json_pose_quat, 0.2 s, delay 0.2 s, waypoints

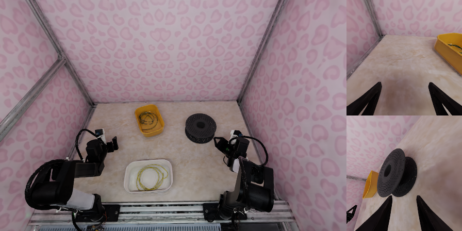R 348 -329 76, 84 30 -45, -12 -71 -70, 49. L 371 332 78, 91 10 -39, 11 -99 0, 93. Camera -134 -72 883, 65 1 -76, -1 -100 -2
{"right": {"position": [0.348, -0.329, 0.076], "rotation": [0.306, -0.819, 0.232, -0.426], "gripper": 0.049}, "left": {"position": [0.371, 0.332, 0.078], "rotation": [0.030, -0.833, -0.049, -0.550], "gripper": 0.093}}

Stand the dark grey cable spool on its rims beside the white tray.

{"right": {"position": [0.362, -0.328, 0.092], "rotation": [0.458, -0.756, 0.279, -0.375], "gripper": 0.048}}
